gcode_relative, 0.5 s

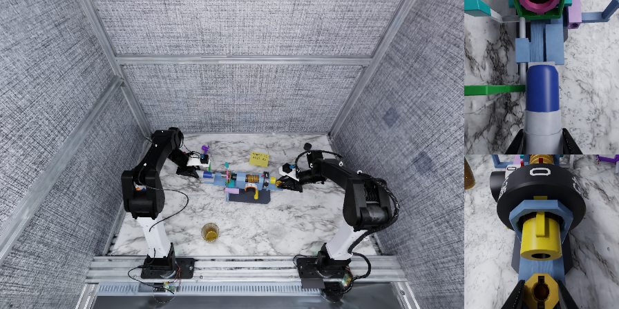R 322 -165 110, 7 82 -56, 100 -9 0, 28. L 356 213 147, -3 -50 -87, -99 11 -2, 33. Camera -132 55 878, 63 0 -78, 0 -100 0

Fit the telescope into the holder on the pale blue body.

T1 G91 G1 X-0.7 Y-0.7 Z0.9 A0.3 B0.5 C-0.1 S13.8
T2 G91 G1 X-0.2 Y-2.4 Z4.3 A1.2 B0.1 C0.1 S19.1
